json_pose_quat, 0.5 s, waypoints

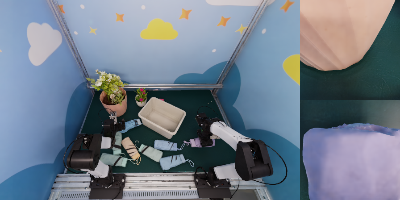R 217 -301 63, 2 -20 -98, -100 -8 -1, 51. L 374 303 76, 89 1 -45, 1 -100 1, 93. Camera -131 66 898, 65 -1 -76, -1 -100 1
{"right": {"position": [0.217, -0.301, 0.063], "rotation": [0.067, 0.731, -0.675, 0.078], "gripper": 0.051}, "left": {"position": [0.374, 0.303, 0.076], "rotation": [0.001, 0.852, 0.009, 0.524], "gripper": 0.093}}

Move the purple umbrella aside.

{"right": {"position": [0.176, -0.298, 0.028], "rotation": [0.094, 0.644, -0.755, 0.079], "gripper": 0.010}}
